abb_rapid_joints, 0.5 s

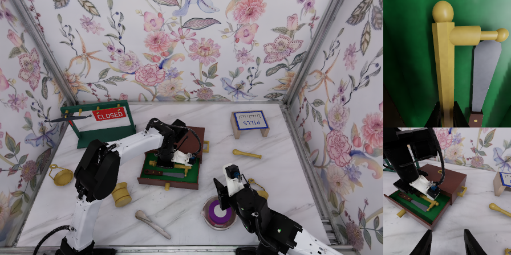R joints 52 26 18 -12 27 10, 209 -155 174, 86 39 -32, 41 -91 -1, 40. L joints -39 125 99 -60 -5 58, 349 43 36, 12 3 -99, -99 12 -11, 15. Camera -144 -53 865, 64 0 -77, -1 -100 0
T_ROB_R: MoveAbsJ [52.2,26.5,18.2,-12.3,26.9,10.0], vmax, fine, tool0;
T_ROB_R: g_MoveTo 39.7;
T_ROB_L: MoveAbsJ [-39.0,125.4,99.3,-59.8,-4.7,58.4], vmax, fine, tool0;
T_ROB_L: g_MoveTo 14.9;

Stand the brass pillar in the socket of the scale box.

T_ROB_R: g_MoveTo 40.1;
T_ROB_L: MoveAbsJ [-32.4,110.0,91.8,-57.9,8.2,62.8], vmax, fine, tool0;
T_ROB_L: g_MoveTo 0.0;
